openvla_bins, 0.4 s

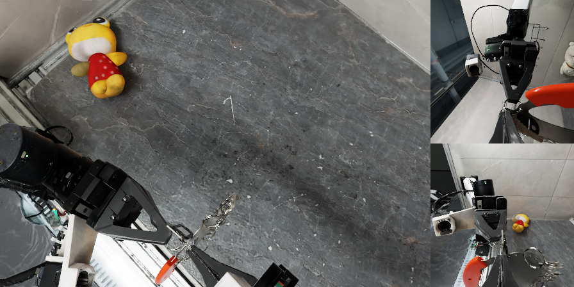R -16 122 372, -73 -60 33, 67 -72 18, 1. L -62 97 383, 82 37 -44, 26 46 85, 2. Camera 750, 0 -26 -97

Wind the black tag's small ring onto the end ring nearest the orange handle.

128 128 128 129 128 128 0 128 128 128 128 128 130 0
